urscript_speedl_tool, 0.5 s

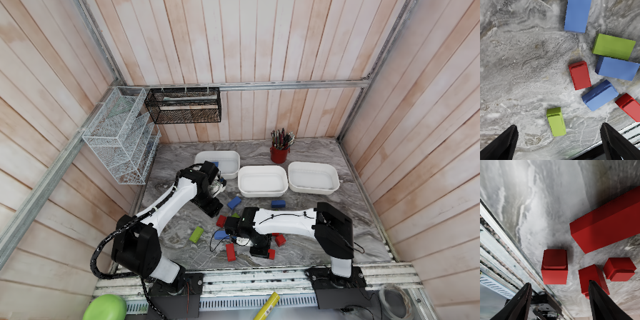R 80 836 228, 27 96 -6, 21 0 98, 59. L -147 770 370, 5 100 6, 78 0 -62, 82. Camera 897, -2 78 63, 100 2 0

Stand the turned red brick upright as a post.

speedl(in_tool([-0.001, 0.001, 0.000, -0.01, 0.00, -0.01]), a=5) # right
rq_move(99) # right
speedl(in_tool([0.000, 0.000, 0.000, 0.00, 0.00, 0.00]), a=5) # left
rq_move(31) # left
